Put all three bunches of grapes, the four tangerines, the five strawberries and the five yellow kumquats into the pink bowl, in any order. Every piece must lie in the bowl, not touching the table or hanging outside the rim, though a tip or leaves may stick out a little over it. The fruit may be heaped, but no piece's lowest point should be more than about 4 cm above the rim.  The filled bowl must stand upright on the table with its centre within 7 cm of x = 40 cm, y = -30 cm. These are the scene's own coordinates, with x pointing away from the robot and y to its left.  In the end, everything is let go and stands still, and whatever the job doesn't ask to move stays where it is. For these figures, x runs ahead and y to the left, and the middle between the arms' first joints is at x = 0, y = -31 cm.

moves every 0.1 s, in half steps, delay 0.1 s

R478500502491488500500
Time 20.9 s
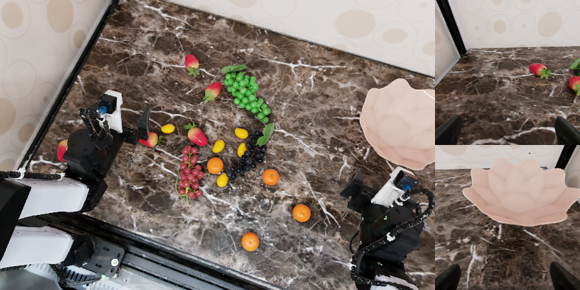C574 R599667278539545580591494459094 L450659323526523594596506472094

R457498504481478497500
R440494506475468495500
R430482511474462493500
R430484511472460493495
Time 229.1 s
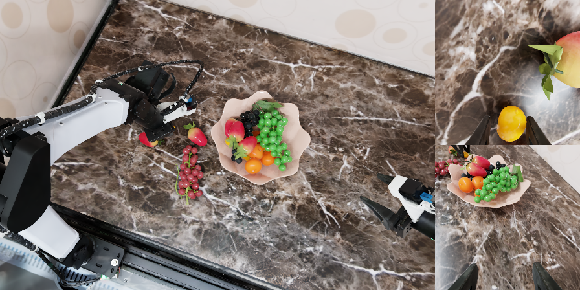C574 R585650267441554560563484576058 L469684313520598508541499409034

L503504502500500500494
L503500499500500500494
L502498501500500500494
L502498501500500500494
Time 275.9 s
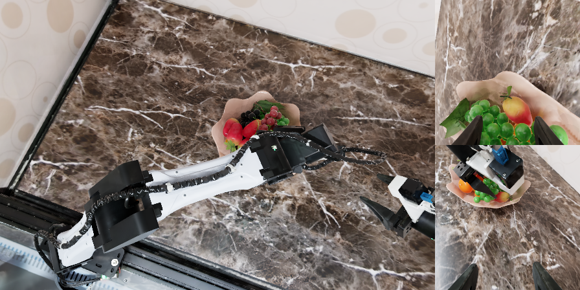C574 R585650267441554560563484576058 L551666299536582545503547412052

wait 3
L493478492
L487454486
L475418470499500502517
L466380458500502500517
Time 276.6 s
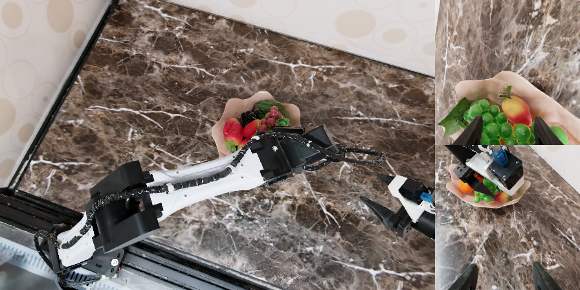C574 R585650267441554560563484576058 L551666299535582545504547412056

L457348446501502498534
L468364462501500494526
L466362467502498492513
L472398484504496493500
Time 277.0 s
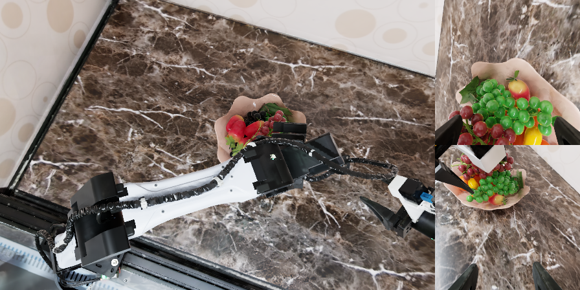C574 R585650267441554560563484576058 L547654291534584543501546411093

L474422493
L485436498503498495500
L490440501504498493500
L494440503505498491500
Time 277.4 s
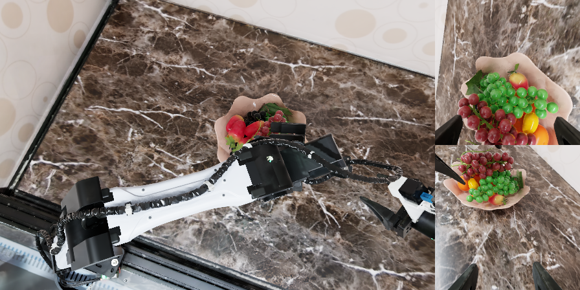C574 R585650267441554560563484576058 L544650289532585543501545411093

L495442504505498491500
L498454503505500491500
L500476504
hold
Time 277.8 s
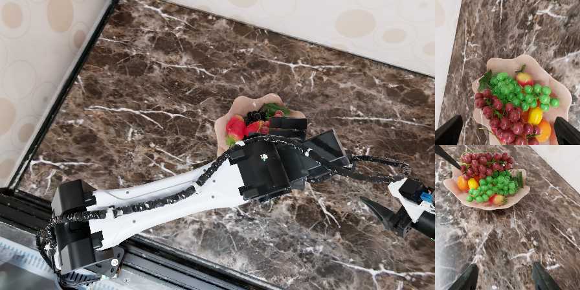C574 R585650267441554560563484576058 L544642289536582545503547412093

L501514503
L501514503
L501514503
L501514503
L502514501
L502514501
L502514501
L502514501
L503512499
L503510499
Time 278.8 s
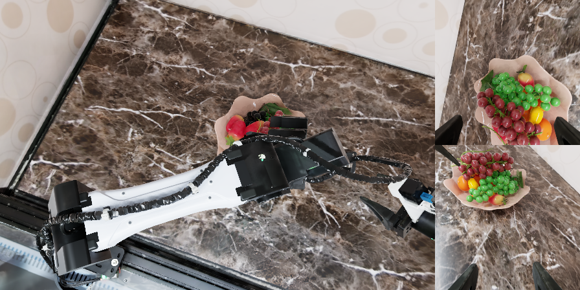C574 R585650267441554560563484576058 L544641289536581545503547412093

L503508499
L500508500
L500508500
L500504500
hold
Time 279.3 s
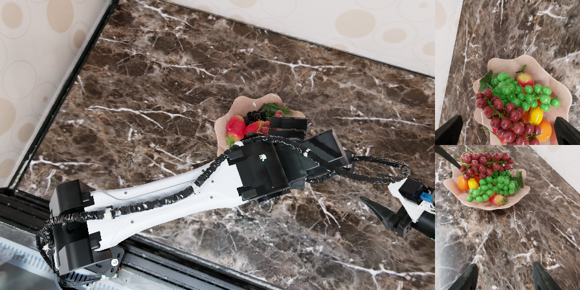C574 R585650267441554560563484576058 L544642289536582545503547412093

hold
hold
hold
hold
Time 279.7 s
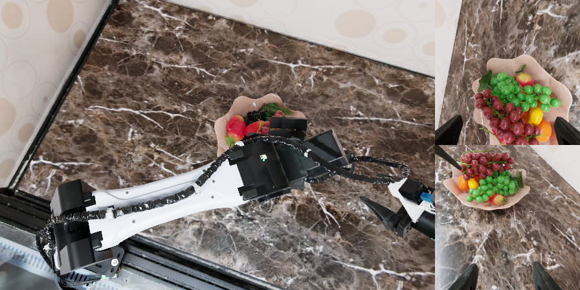C574 R585650267441554560563484576058 L544643289536582545503547412093

hold
hold
hold
hold
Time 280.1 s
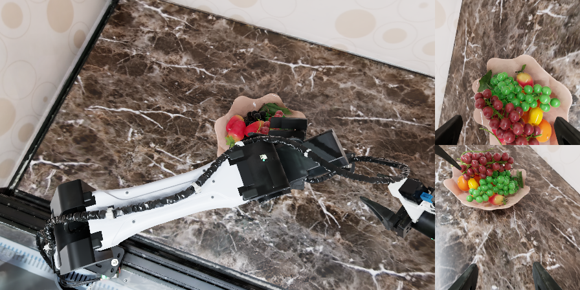C574 R585650267441554560563484576058 L544643289536582545503547412093

hold
hold
hold
hold
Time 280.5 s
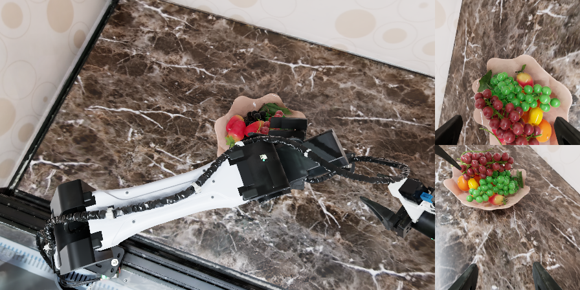C574 R585650267441554560563484576058 L544643289536582545503547412093

hold
hold
hold
hold
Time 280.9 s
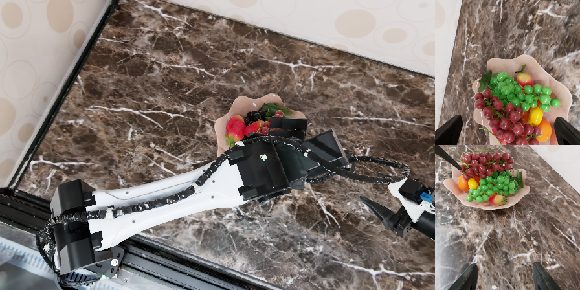C574 R585650267441554560563484576058 L544643289536582545503547412093

done
